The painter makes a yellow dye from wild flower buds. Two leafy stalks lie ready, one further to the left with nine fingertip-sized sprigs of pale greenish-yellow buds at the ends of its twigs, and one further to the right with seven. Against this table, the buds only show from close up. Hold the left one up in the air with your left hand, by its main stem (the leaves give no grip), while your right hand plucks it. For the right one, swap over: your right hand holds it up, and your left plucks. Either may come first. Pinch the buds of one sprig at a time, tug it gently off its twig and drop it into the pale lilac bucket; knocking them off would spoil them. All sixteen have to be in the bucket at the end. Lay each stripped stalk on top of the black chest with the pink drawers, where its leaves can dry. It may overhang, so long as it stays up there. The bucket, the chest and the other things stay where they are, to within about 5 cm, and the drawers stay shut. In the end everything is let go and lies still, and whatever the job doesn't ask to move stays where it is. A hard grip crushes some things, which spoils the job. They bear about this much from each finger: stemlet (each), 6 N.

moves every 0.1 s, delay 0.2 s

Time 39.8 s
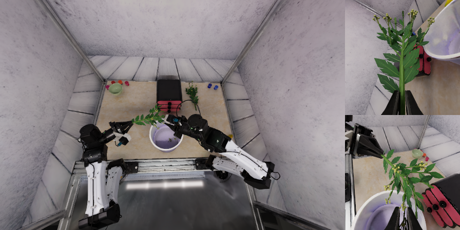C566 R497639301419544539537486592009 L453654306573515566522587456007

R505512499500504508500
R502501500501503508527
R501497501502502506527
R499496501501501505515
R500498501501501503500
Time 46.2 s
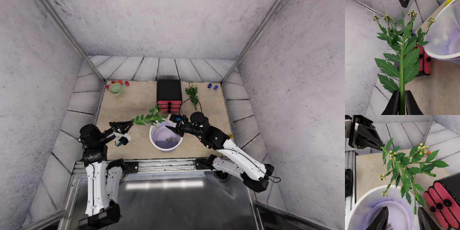C566 R499644305417545532530488595041 L453654306574515566522587456007

R473474512503484484500
R476497502500488487500
R481514498498493490500
R486526493495496492500
R486521496496498495500
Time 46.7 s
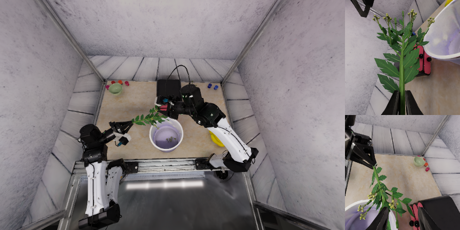C566 R488627316418552525513475596041 L453654306574515566522587456007

R487516501498499497500
R489512502
R490510502
R489510503
R488511504
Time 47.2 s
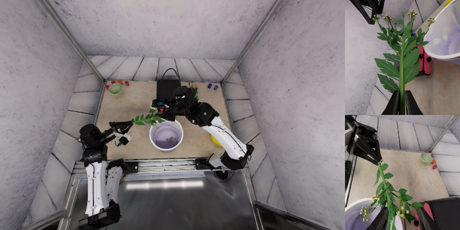C566 R484632314420556520508477597041 L453654306574515566522587456007

R487513505
R489513504
R491511503
R493509503
R494508502
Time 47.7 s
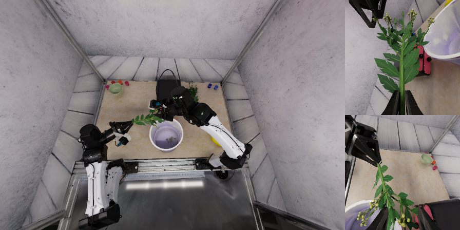C566 R482634315420556520507477597041 L453654306574515566522587456007

R494508502
R494508502
R495508502
R497506502
R499502501
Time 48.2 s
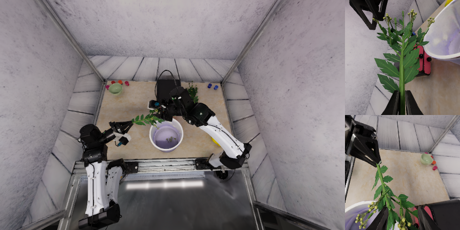C566 R481635315420557520507476597041 L453654306574515566522587456007

hold
hold
hold
R500499499500500500468
R500499499500500500468
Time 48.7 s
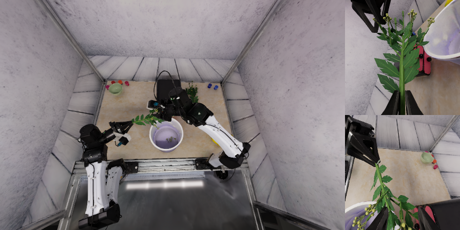C566 R480636316420557520508477597041 L453654306574515566522587456007

R500499499500500500483
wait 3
R505496499
R509492498
R516485496500502500500
R523477492
R529473488502503501500
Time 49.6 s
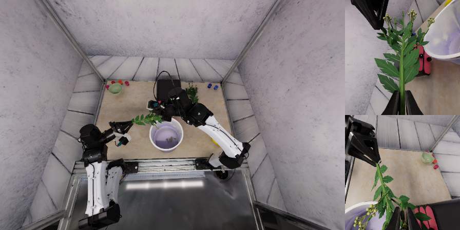C566 R480636315421558520508477597008 L453654306573515566522587457007

R534472485503503502500
R530487479504504503500 L498502501
R526505475504505503500 L497503502
R515517478502505502500 L498502501
R505523482502505503500
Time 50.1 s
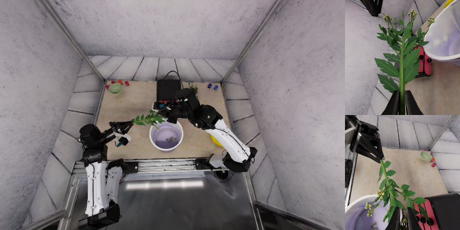C566 R489632310421557523511477597008 L454653306574514566521588457007

R501523484504505504500
R503523483504505505500
R504518483505506506500
R503516484506506507500
R501509490505505506500
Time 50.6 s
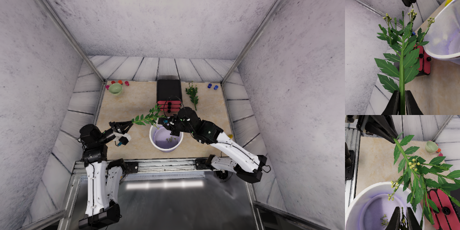C566 R493647301424560524513478597008 L453654306573515566522587456007

R501503495504505506500
R500498499504505506500
R501497499504504505533
R501494499503502504533
R501491502502502504518
